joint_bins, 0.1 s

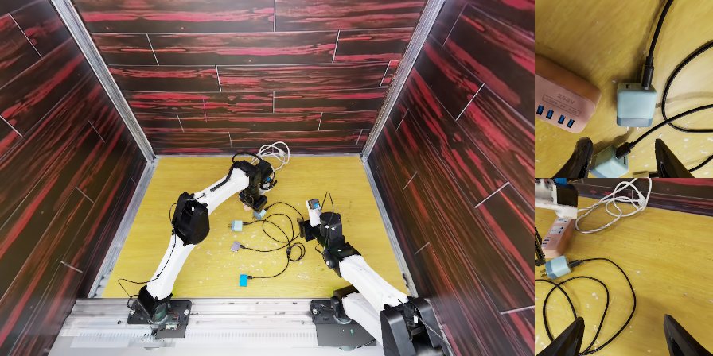R joints 15 57 18 9 -2 -1, 298 -211 121, 82 28 -50, 32 -95 0, 73. L joints -39 140 130 -77 1 0, 378 0 67, 2 -3 -100, -63 -78 0, 57. Camera -128 -64 891, 63 1 -78, 0 -100 -1

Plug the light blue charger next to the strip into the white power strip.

128 128 128 128 128 128 198 127 131 134 126 128 127 152
